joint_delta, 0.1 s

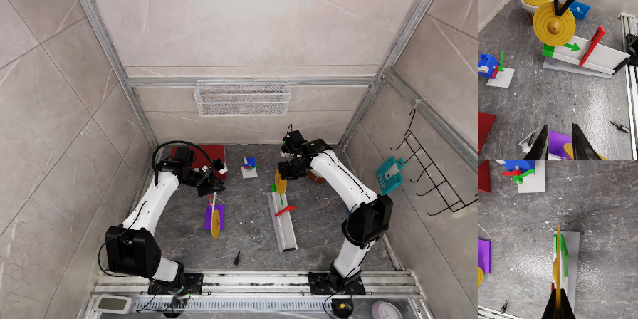R joints 25 104 104 -73 -4 17, 361 -129 208, 22 19 -96, 14 -98 -16, 3. L joints -8 85 76 -59 48 56, 299 135 239, 13 -77 -62, -97 -23 9, 24. Camera -116 60 901, 64 0 -77, 0 -100 0

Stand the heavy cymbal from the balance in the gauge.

R494499473528495494497 L500500500500500500501
